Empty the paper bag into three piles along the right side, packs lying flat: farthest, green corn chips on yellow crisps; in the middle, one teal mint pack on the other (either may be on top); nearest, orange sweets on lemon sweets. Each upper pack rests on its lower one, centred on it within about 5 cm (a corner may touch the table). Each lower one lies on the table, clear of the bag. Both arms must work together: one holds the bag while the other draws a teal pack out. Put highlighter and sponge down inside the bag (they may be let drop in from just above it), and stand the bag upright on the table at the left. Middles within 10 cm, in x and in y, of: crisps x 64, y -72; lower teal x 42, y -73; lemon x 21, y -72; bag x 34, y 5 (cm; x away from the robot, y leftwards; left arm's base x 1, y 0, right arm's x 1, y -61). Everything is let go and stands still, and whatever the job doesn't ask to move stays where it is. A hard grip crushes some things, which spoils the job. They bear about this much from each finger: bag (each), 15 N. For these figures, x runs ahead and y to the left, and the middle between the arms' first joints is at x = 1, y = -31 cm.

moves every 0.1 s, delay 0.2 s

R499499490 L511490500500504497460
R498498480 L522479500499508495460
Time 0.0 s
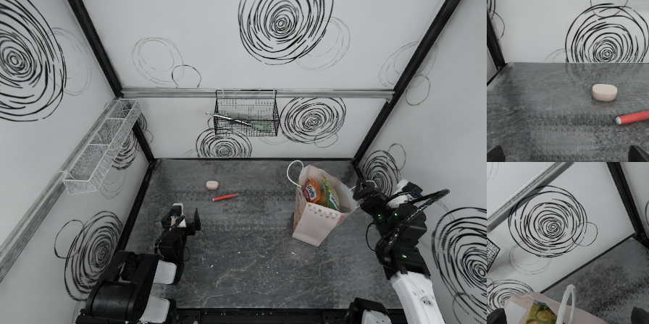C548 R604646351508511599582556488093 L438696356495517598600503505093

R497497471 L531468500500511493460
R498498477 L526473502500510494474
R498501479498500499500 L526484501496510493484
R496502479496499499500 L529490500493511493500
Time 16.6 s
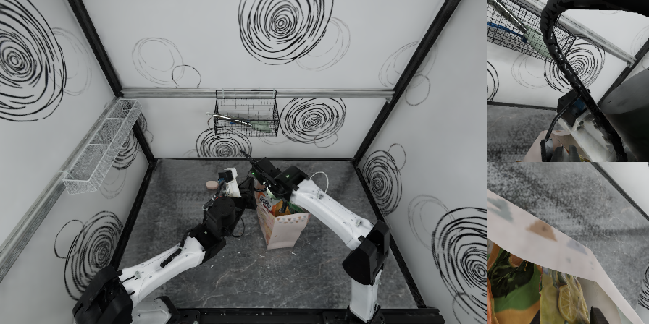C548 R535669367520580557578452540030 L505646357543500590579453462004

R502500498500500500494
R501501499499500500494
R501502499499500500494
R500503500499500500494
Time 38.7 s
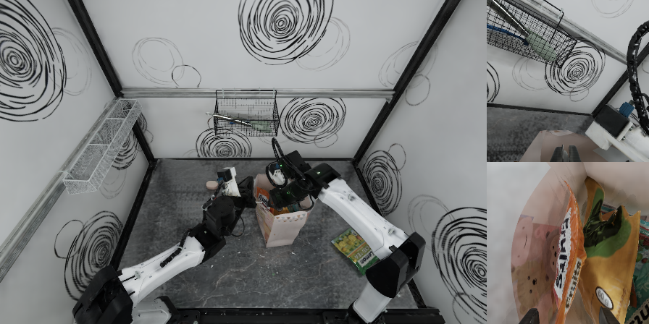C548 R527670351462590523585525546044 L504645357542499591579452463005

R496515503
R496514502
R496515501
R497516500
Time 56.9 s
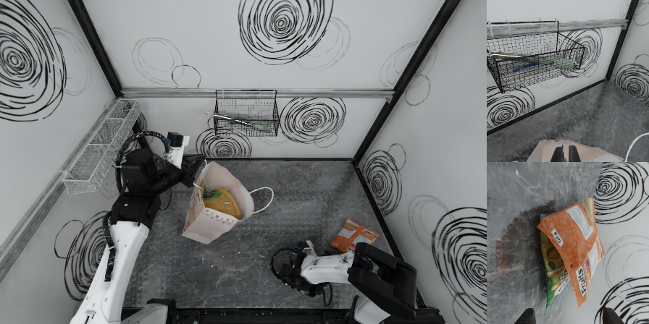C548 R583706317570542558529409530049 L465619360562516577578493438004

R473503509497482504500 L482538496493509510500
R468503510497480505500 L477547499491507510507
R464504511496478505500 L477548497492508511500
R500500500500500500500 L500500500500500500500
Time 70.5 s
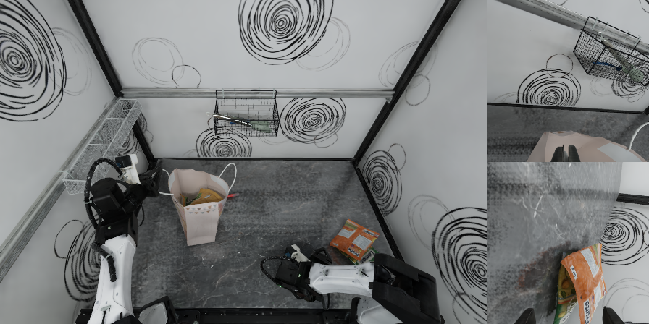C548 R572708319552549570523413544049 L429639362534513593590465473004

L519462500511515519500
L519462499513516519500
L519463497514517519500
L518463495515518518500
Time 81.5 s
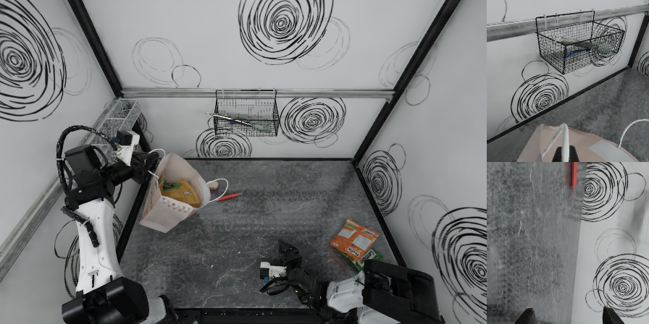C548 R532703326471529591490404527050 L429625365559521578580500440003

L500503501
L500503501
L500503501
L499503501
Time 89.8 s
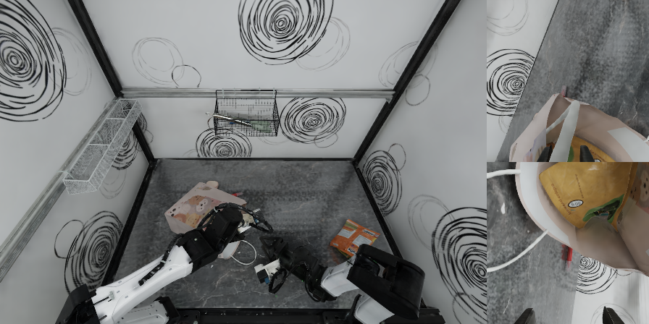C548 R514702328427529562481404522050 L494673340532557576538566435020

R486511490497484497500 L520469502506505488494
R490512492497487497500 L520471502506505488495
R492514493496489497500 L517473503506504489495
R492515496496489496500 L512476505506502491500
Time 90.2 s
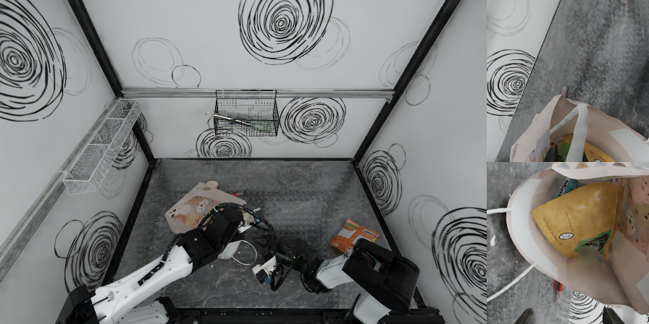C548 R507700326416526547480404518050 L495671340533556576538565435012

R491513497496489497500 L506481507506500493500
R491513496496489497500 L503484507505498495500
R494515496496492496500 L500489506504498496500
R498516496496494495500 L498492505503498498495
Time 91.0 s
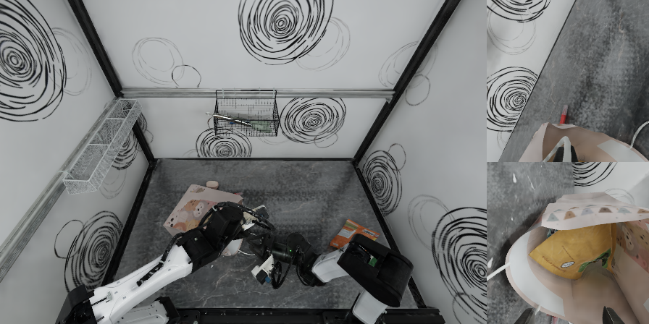C548 R503700325410526534478404514050 L500666340541550576542564435001

R502513500496499497500 L498498502501499501507
R501509500497500498500 L498498502
R501505499 L499499501
R500500500
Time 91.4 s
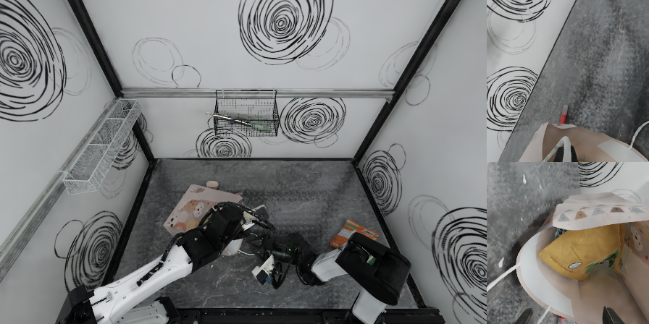C548 R503703325410529533475405517050 L500666340541550576542564435001

hold
L499499501
L499499501
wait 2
L499499501501500500529
L499499501501500500529
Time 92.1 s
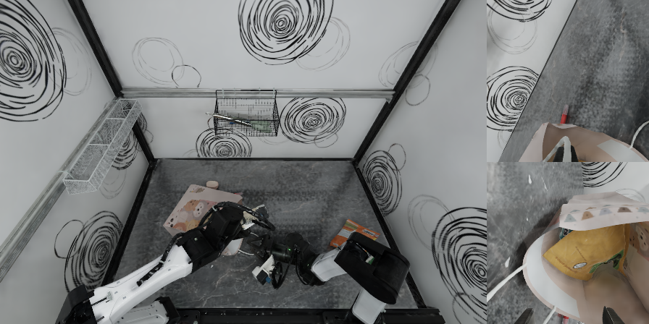C548 R503703324410530532474405518050 L500666340541550577542564436001

L500501499499501500517
L501504497
L501504496
L501505496497501500500
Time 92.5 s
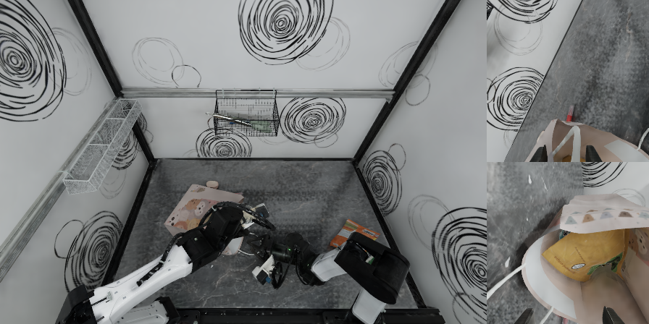C548 R503703324410530532474405518050 L500664341540547578542566438029

L501505496
L500504497
L500503498
L500502499
hold
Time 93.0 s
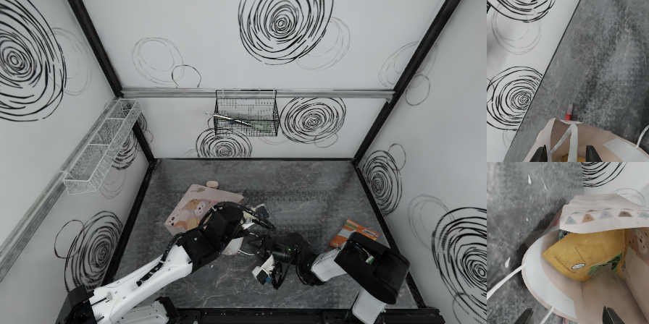C548 R503703324410530532475405518050 L500665341540549578542566437030

hold
hold
hold
L505499502499501500495
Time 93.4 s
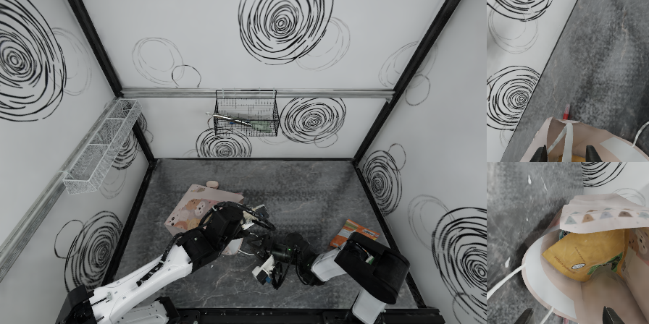C548 R503703324410530532475405518050 L500665340540550577542565436030

L509498503499501500495
L511498504498502500494
L511503504497502501500
L510506503496502501500
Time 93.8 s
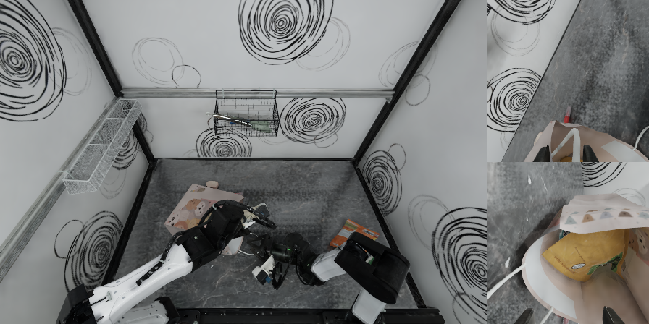C548 R503703324410530532475405518050 L501663341541549577543564437025

L510506502496502501500
L510505502496501501500
L507506502497501501495
L504508501498501502495
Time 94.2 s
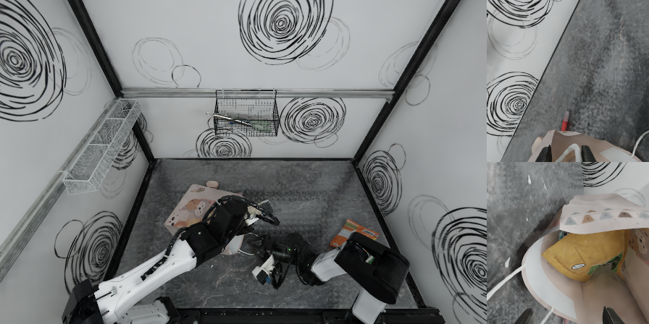C548 R503703324410530532475405518050 L504662342543550575542562434023

L502508500498500502494
L502507501499500502494
L502507502499500502494
L502507502499500501495
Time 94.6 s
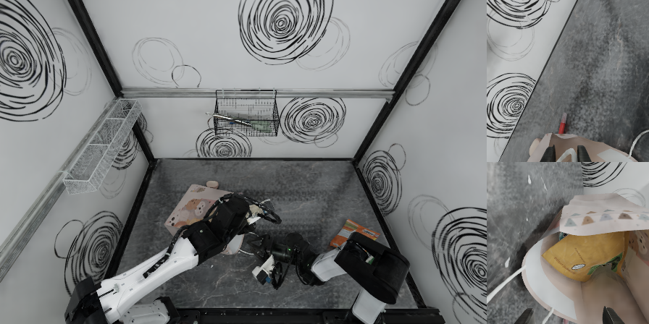C548 R503703324410530532475405518050 L505662342543551574542562433016

L502505502499500501495
L501503502500500501495
L501501501500500500495
hold
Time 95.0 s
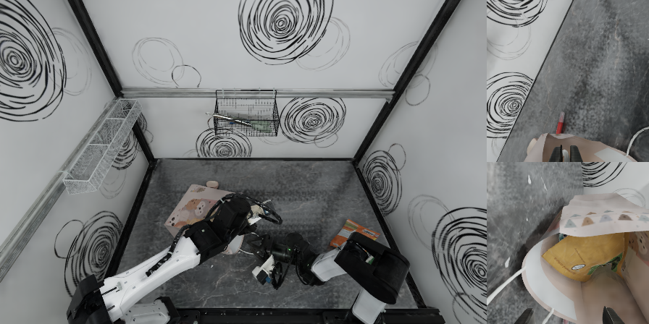C548 R503703324410530532475405518050 L505664342543553573541561432006

hold
hold
L500500501500500500507
R507497500 L500503493504499502500
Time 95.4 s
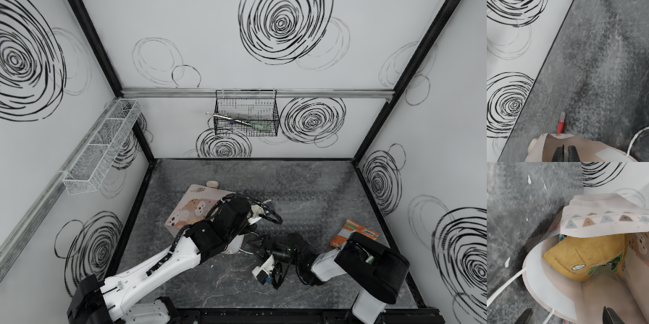C548 R503703324410530532475405518050 L505664343543552574541562433004

R515495501 L501505486508499505500
R522494501 L504506481511499507500
R527499497 L504505480512499509500
R527504494498498496500 L508503484510499510500
R526507492497498496500 L513503487508499512500
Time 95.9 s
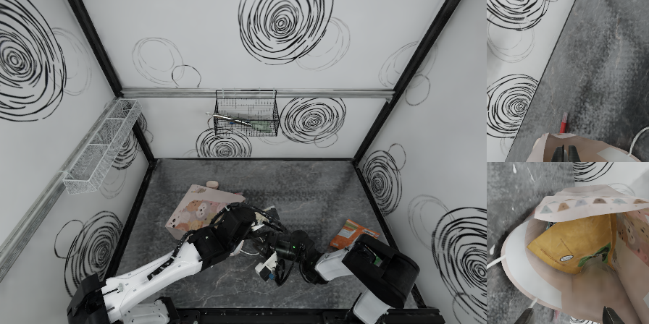C548 R507699327410526535478404516050 L507665339541549577538568437004

R518510491497498496500 L518503489507499514500
R511513490496497496500 L522502491506499516500
R505516491496497495500 L522502490506499517500
R505515492497498495500 L518502490505500516500
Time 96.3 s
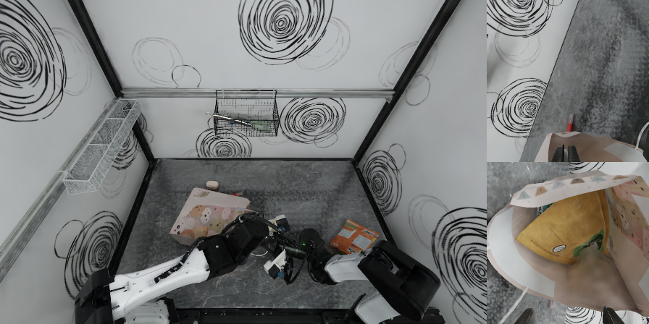C548 R513696327410525536479403516050 L513664334537545581533575443004

R505513493497498496500 L509502493506498517500
R504512494498498496500 L499501498505497515500
R504510495498499497500 L496501499505497515500
R503507497 L495502499505497515500
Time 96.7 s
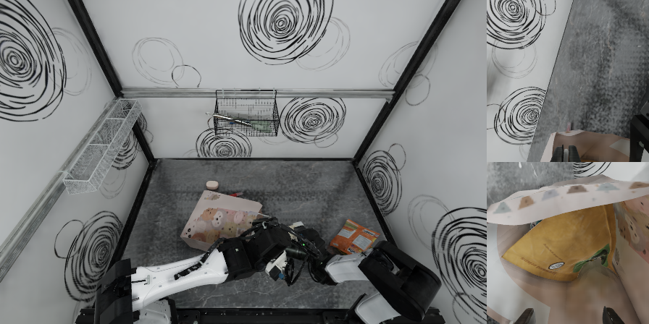C548 R514697326410527534477404517050 L524664331536546581527578444004

R502504498 L496501499506498515500
L497502498506498515500
L496502499506498515500
L497502499506499515500
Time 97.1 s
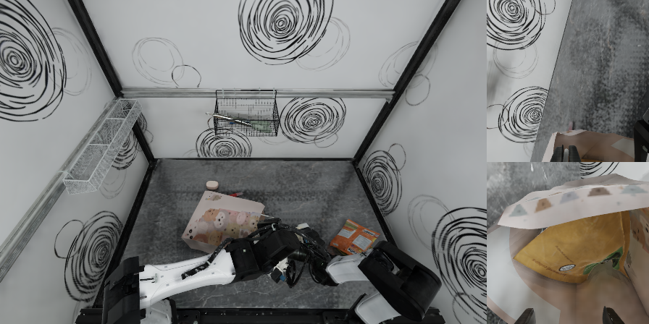C548 R515700325411530533475405518050 L526664330533546582525580445005

L495502499505499515507
L493503500505499514500
L491503501505499514500
L490502501504499513500
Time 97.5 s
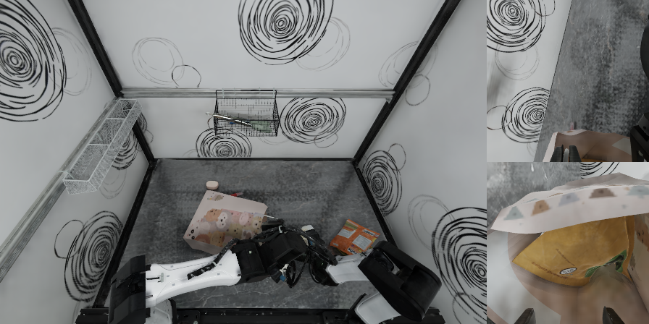C548 R515700325411530533475405518050 L529664329532546583523581446005

L490502501504499513500
L490502501504499512500
L490502500504499512500
L490502500504500511500
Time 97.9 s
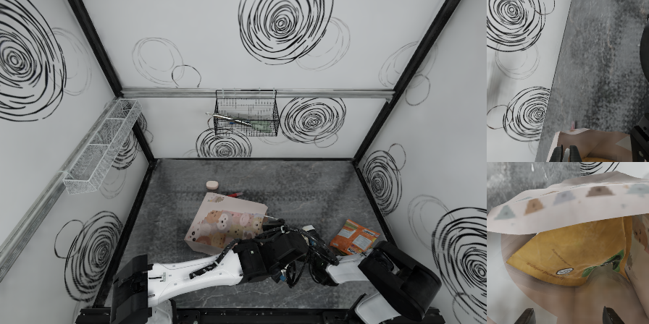C548 R515700325411530533475405519050 L529664329530546583522582447006

L492502501503500510507
L493501501503500508500
L494501501502500506500
L497501500501501503507
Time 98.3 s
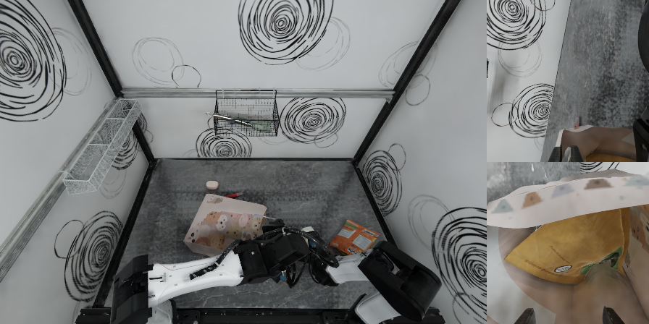C548 R515700325411530533475405519050 L527664329527546585517584449008

hold
hold
hold
hold
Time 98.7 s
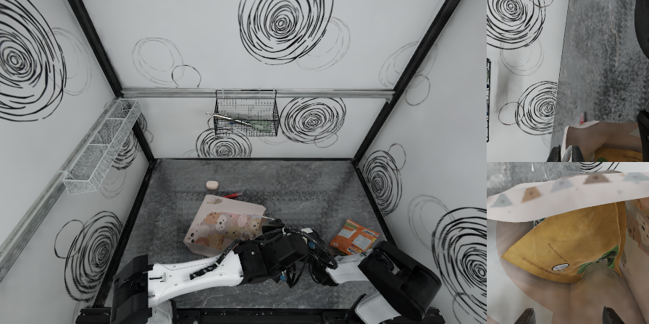C548 R515700325411530533475405519050 L526664329525546585512586450009

hold
L496497502497499492500
L493493504494498486500
L491490504492498481500
L490488505490498477500
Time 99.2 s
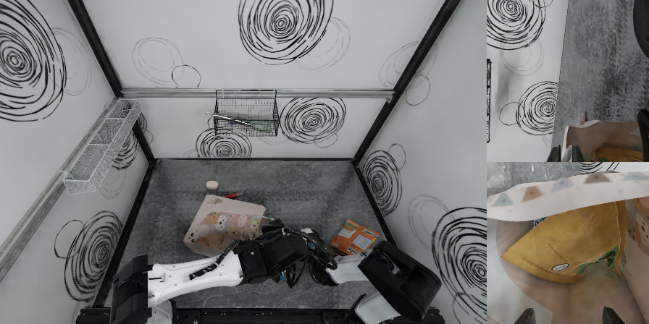C548 R515700325411530533475405519050 L526664329526546585512586450009

L488489506489498474500
L488491507488499472500
L484495510487499471500
L481498511487499472500
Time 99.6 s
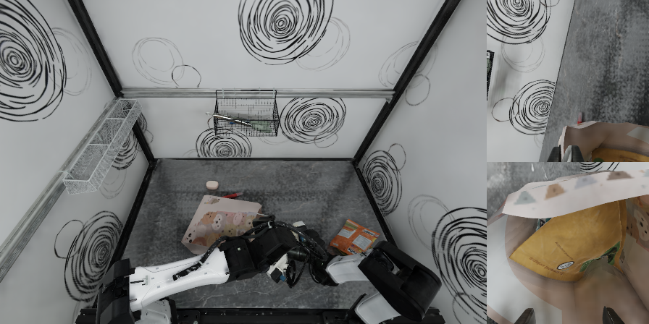C548 R515700325411530533475405518050 L520660331530546584524581447008

L476504512488499478500
L473509513489500484500
L472511513491501489500
L474513512492502493500
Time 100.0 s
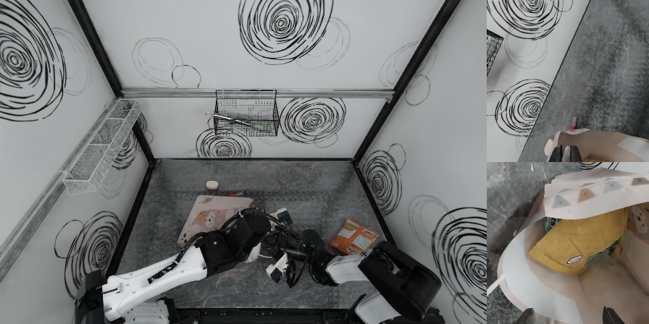C548 R515700325411530533475405518050 L511656335538544582541571443006

L481515508493502496500
L485519505494503498500
L488522504494503500500
L487523504494502500500
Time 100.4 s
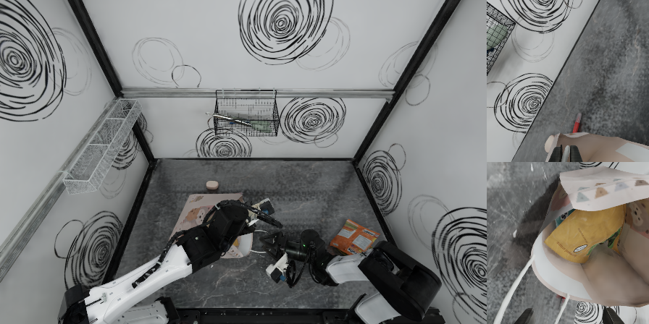C548 R515700325411530533475405518050 L502655340540542581547567442006

L488524505493501501500
L493526502493501502500
L497527500493500502500
L500528498494500503500
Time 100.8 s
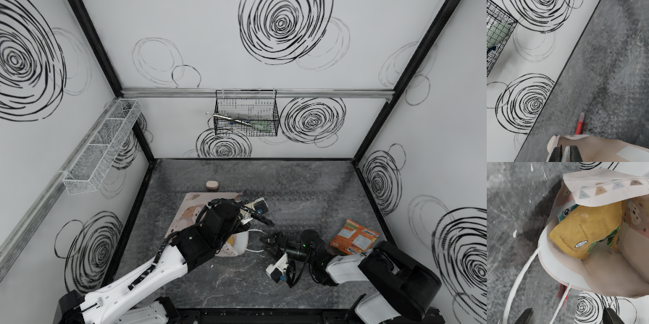C548 R515700325411530533475405518050 L499656342541542581546568442007

L501528498494499502500
L501529498494499502500
L499526500494498502500
L498524501494497501500
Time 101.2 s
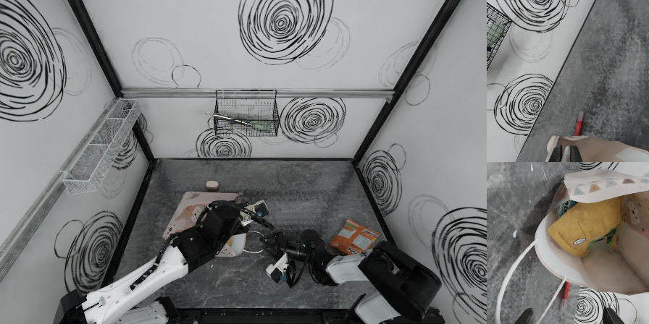C548 R515700325411530533475405518050 L500658341542542581543569442007

L497522502493497501500
L497520501493497500500
L498518501494498500500
L498518501494498499500
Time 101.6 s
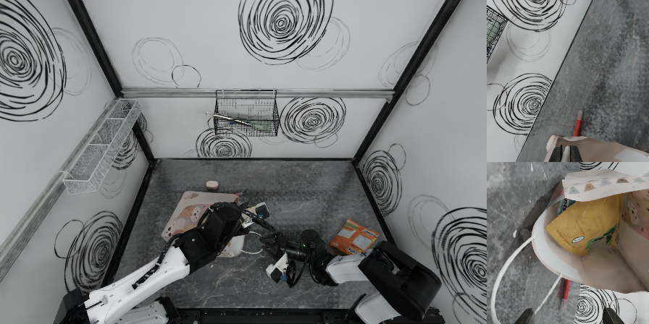C548 R515700325411530533475405518050 L500660341541543581541570442006

L498517501494498499500
L498512500495498499500
L499504501497499498507
L501497501499499497500
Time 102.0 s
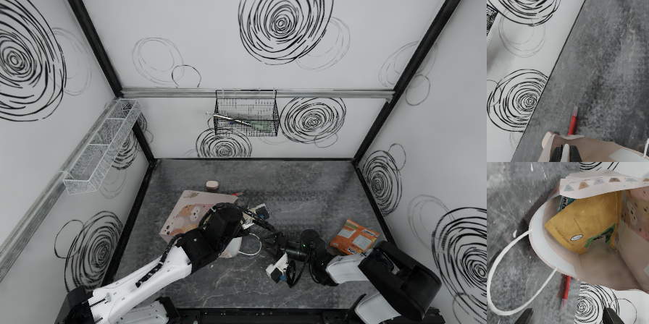C548 R515700325411530533475405518050 L499665341538548579540568439006

L502495501500500496500
L502494501500500496500
L502494501501500497500
L503494501501501497500
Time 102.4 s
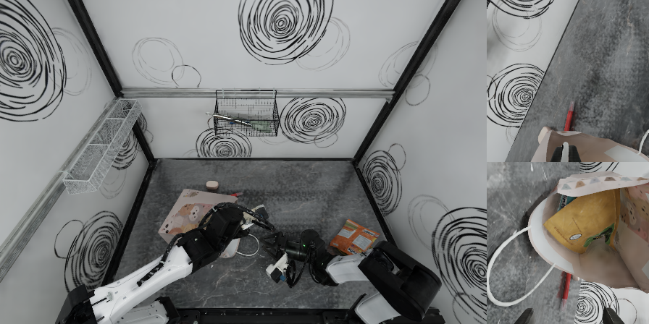C548 R515700325411530533475405518050 L498666341538549579541567439004

L502494501
L502494501
L502495500
L502495500
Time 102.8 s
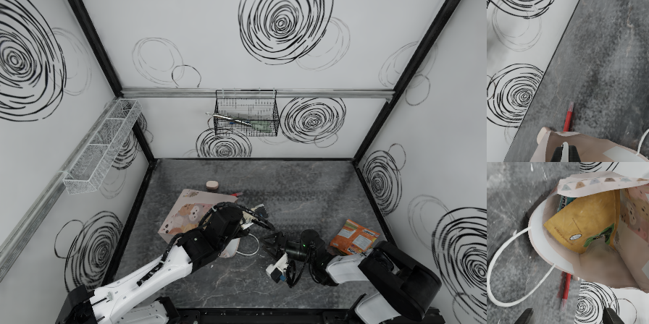C548 R515700325411530533475405518050 L498666341538549579542567438004

L502496500
L501500500501500499500
L500505500
L500505500500500500520
L500504500500500500520
L500502499500500500512
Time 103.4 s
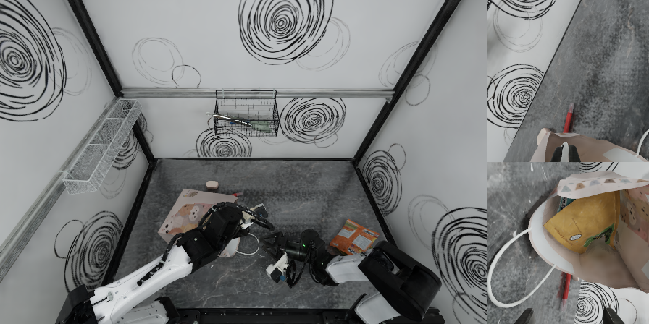C548 R515700325411530533475405518050 L499666342539548579543566439008

L502501499
L502501499
L502500499
R499509501500500497500 L505498498499500499500
R499518501501500494500 L508495498498499499500
R499525501501501492500 L509493497498499498500
R499529502501501490500 L510490497498499498500
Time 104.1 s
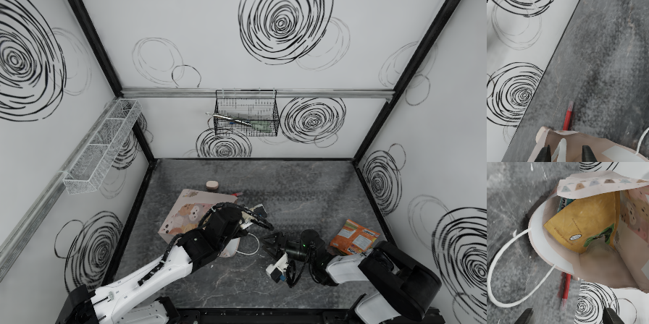C548 R515700325411530534475405518050 L498667342538549579543566438024

R498525502502500491500 L509487497498499497500
R497520501503499493500 L506489499499499498495
R497517501502499494500 L504492499499499498495
R496515501502499494500 L503495499500499499494
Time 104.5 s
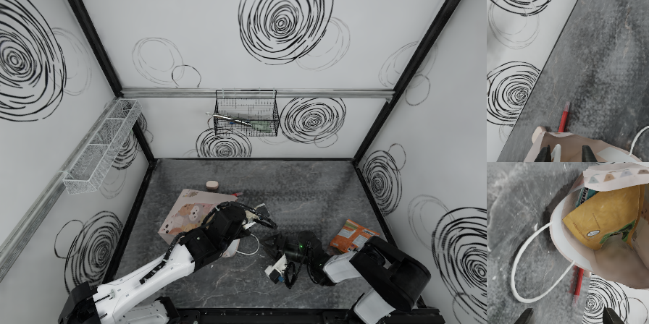C548 R516707326414537535468407520050 L500666341538550578544564437023

R495512501503499495500 L503494500500499499494
R495513501503499495500 L504494500500500500495
R495513502502499495500 L504494500
R496508502502499497500 L503495500
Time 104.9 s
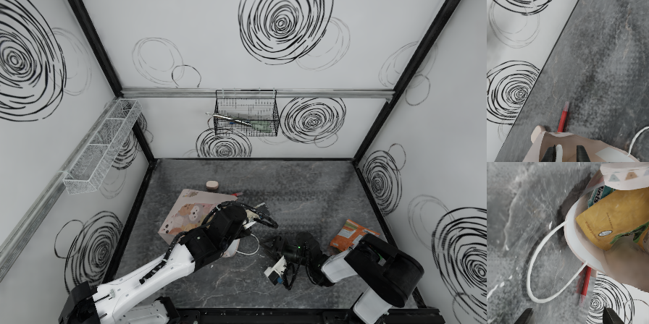C548 R516711326416541536464409519050 L500666341537551578545563437015

R495504502502499498500 L502496500
R495503501 L501499501500500500495
R495504501 L501499501500500500495
R495504500 L501500501500500500495
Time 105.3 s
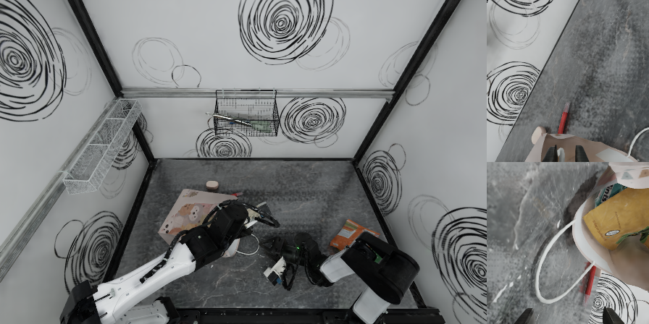C548 R516712326417542537462409519050 L501665341537551578545563437013

R496503500 L500500501500500500495
R498501500 L501501500500500500495
hold
hold
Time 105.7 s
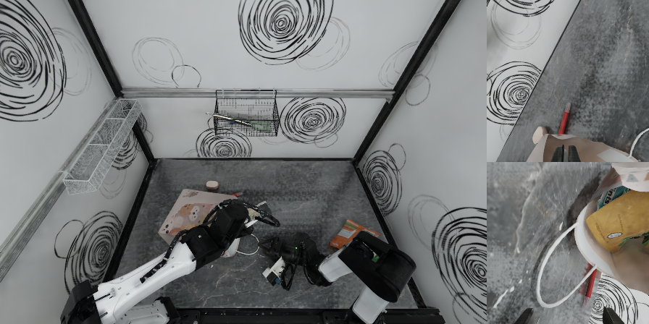C548 R515713326417543536461410518050 L501664341537550578546564438004

hold
L501501500500501499507
R498504504
R495507508499502499500
R493509512499503499500
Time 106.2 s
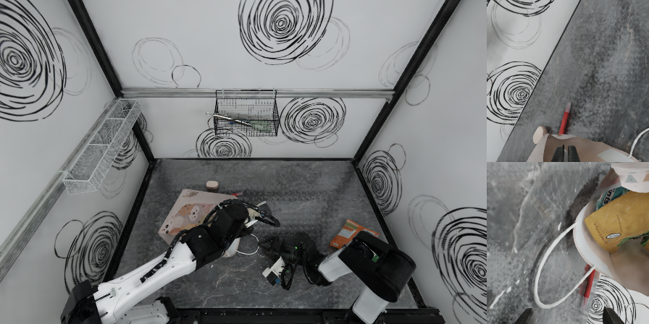C548 R515713326417543536461410517050 L501664341537550578545564438004

R493508513500504499500
R495507510500503500500 L501501491505499502500
R497506507 L502501483509499505500
R499503504 L503502477512498508500
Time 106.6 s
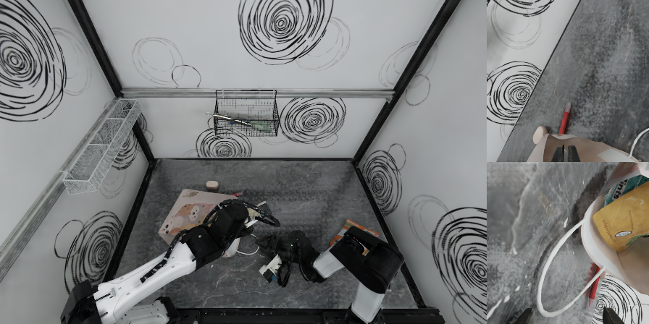C548 R513716330419545538459411518050 L501664341536550578546564438004

R499500502 L502499477514497509500
R499498502 L509499482511498512500
R499498501 L518500487508499514500
R499498501 L524501491506500516500
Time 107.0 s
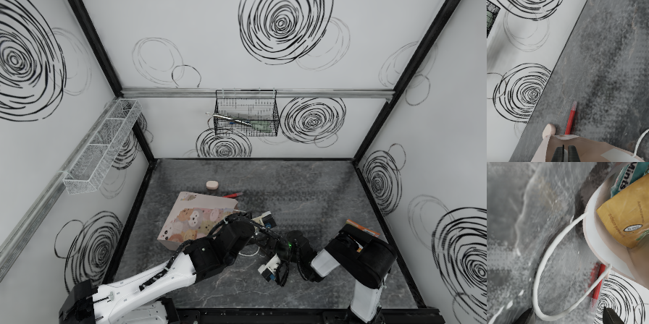C548 R512718331419545538459411519050 L502664335532543584543573447004

R499498501 L527502492505501517500
R499498500 L525504491503502516500
R499498499 L521505492502502515500
R498498499 L517506493501502514500
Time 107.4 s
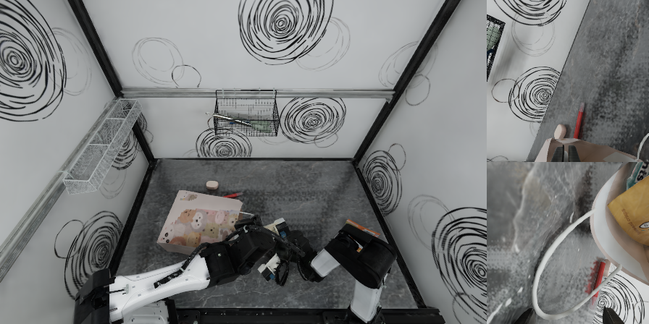C548 R513718331420545540459411519050 L510663332526540588535581453004

R498499498 L511506494501502511500
R498499498 L510507494500502510500
R498499498 L510507494500503510500
R498499498 L511507494500503510500
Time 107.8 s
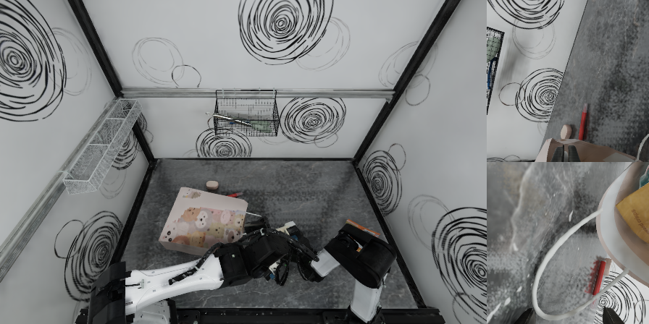C548 R513718332420545540460411520050 L515663331522540589529584455004

R498499498 L511507494500503510500
R498499498 L511507494500503510500
R498499498 L512507494500503510500
R499499499 L509507494500503509500
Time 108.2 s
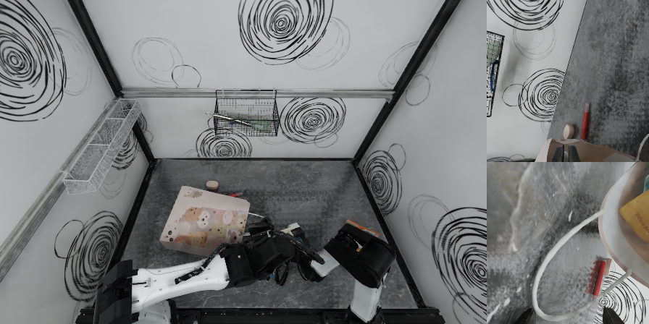C548 R513718332420545540460411520050 L517663330520539590526586456004

L506507495499503508500
L504507496499503507500
L503507496499503507500
L503506496499503507500
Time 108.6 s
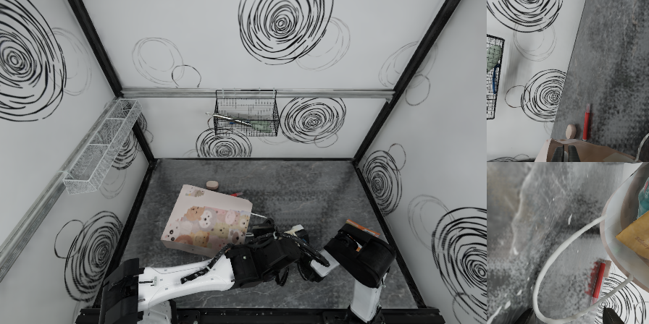C548 R512718331419545539460410520050 L519663329519539590524587457004

L503507496499503506500
L502506496498503506500
L501506497498502505500
L500506498498502505500
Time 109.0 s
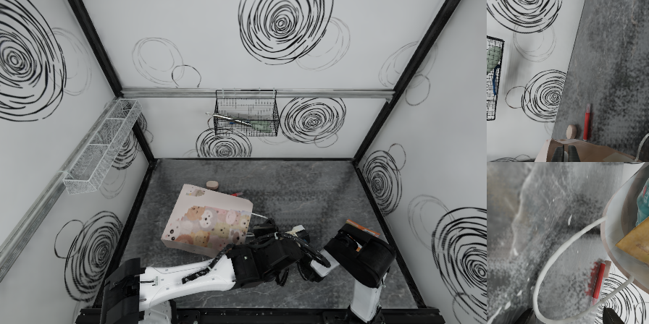C548 R512718331419545538460410520050 L520663329520539590522588457004

L500506498499502504500
L499505498499501503500
L499506499
L499505499
